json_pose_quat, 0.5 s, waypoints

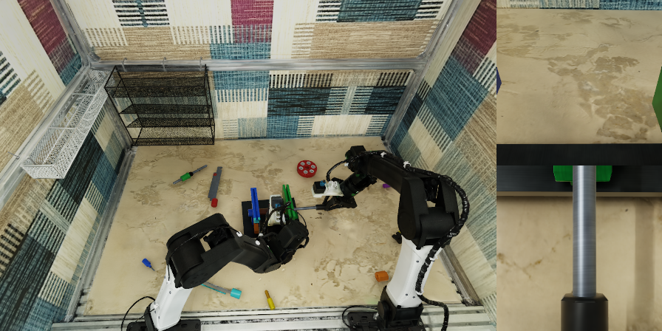R 354 -209 70, -3 49 -87, 100 5 0, 19. L 335 -17 86, 96 5 -26, 4 -100 -1, 12. Camera -147 70 872, 65 -2 -76, -4 -100 -1
{"right": {"position": [0.354, -0.209, 0.070], "rotation": [0.184, -0.667, -0.701, -0.175], "gripper": 0.019}, "left": {"position": [0.335, -0.017, 0.086], "rotation": [0.019, -0.795, -0.013, -0.607], "gripper": 0.012}}

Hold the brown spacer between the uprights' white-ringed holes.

{"right": {"position": [0.352, -0.167, 0.070], "rotation": [0.187, -0.668, -0.698, -0.177], "gripper": 0.008}, "left": {"rotation": [0.018, -0.794, -0.014, -0.607], "gripper": 0.009}}
